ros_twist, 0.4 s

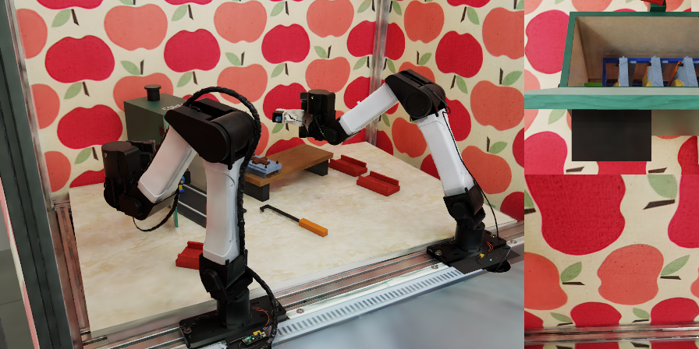R 559 -178 223, 93 -36 0, -1 0 100, 91. L 364 354 212, 83 -56 0, -1 -1 -100, 89. Camera -699 577 632, 83 -40 -40, -43 -90 0

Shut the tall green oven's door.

right_twist: {linear: {x: 0.000, y: 0.000, z: 0.000}, angular: {x: 0.00, y: 0.00, z: 0.00}}
right_gripper: {position: 0.092}
left_twist: {linear: {x: 0.043, y: -0.030, z: -0.001}, angular: {x: 0.00, y: 0.00, z: 0.02}}
left_gripper: {position: 0.090}
